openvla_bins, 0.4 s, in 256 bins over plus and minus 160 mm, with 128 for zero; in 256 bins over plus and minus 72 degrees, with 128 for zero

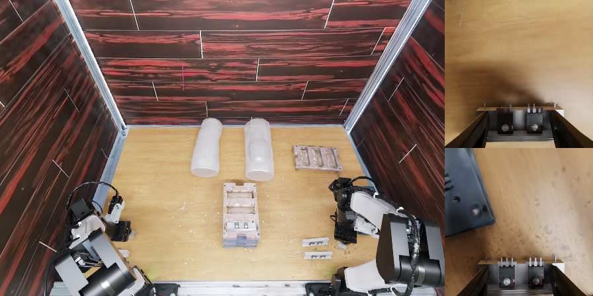R 445 310 858, 31 69 65, -35 72 -60, 62. L -373 304 871, 3 34 94, 100 3 -4, 61. Camera 890, -1 -63 -78

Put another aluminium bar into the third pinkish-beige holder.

128 127 128 128 128 128 63 128 128 128 128 128 128 178
